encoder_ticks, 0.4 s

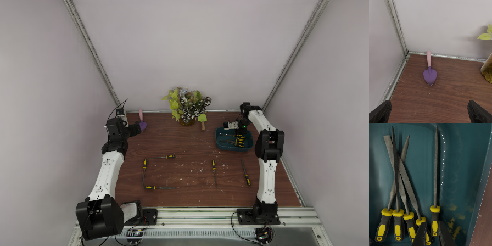R joints -2 136 121 -70 -7 -86, 490 -295 57, 10 12 -99, 99 -9 9, 16. L joints 8 71 59 -13 0 0, 400 365 275, 89 13 -44, 14 -99 1, 93. Camera -126 50 897, 65 1 -76, 0 -100 -2
2024,3594,3429,1253,1973,1065,16,2141,2852,2716,1895,2052,2051,93

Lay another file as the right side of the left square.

2038,3604,3403,1303,1973,1071,15,2141,2852,2716,1895,2052,2051,93
